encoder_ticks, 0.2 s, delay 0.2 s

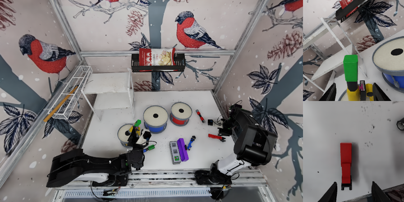R joints -26 92 64 -58 -5 -98, 265 -419 87, 8 6 -99, 95 -32 6, 50. L joints -75 64 14 50 -78 32, 215 137 218, 100 5 -1, 4 -84 -55, 52. Camera -124 59 879, 65 -1 -76, -1 -100 0
1751,3095,2771,1393,1990,934,50,1192,2780,2208,2614,1163,2414,52

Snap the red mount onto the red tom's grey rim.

1751,3100,2768,1363,1997,933,50,1192,2780,2208,2614,1163,2414,52
